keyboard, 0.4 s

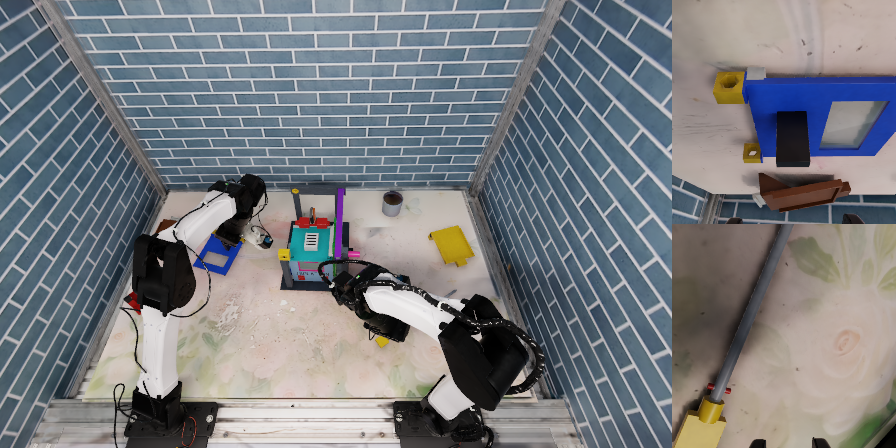R 145 791 298, 48 87 6, 78 -40 -48, 23. L -331 772 583, -45 86 22, -30 9 -95, 47. Camera 875, -1 78 63, 100 2 0

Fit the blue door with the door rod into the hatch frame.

R> a17 f9 w5 i12 e7 l4
